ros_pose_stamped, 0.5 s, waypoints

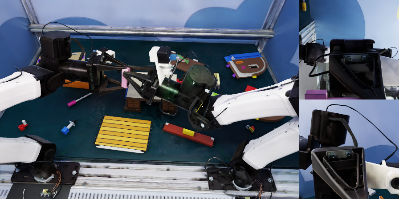R 169 38 285, 32 92 22, 95 -31 -8, 21. L 175 62 264, -4 -99 -10, 5 -10 99, 68. Camera -296 -34 686, 67 3 -74, 4 -100 0
right_pose: {position: {x: 0.1690, y: 0.0380, z: 0.2847}, orientation: {x: -0.523, y: -0.342, z: -0.618, w: 0.477}}
right_gripper: {position: 0.0214}
left_pose: {position: {x: 0.1755, y: 0.0624, z: 0.2642}, orientation: {x: 0.741, y: 0.005, z: -0.033, w: 0.671}}
left_gripper: {position: 0.0676}

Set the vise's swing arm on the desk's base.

right_pose: {position: {x: 0.1678, y: 0.0392, z: 0.2831}, orientation: {x: -0.522, y: -0.347, z: -0.618, w: 0.474}}
right_gripper: {position: 0.0000}
left_pose: {position: {x: 0.1756, y: 0.0624, z: 0.2648}, orientation: {x: 0.738, y: 0.005, z: -0.033, w: 0.674}}
left_gripper: {position: 0.0873}
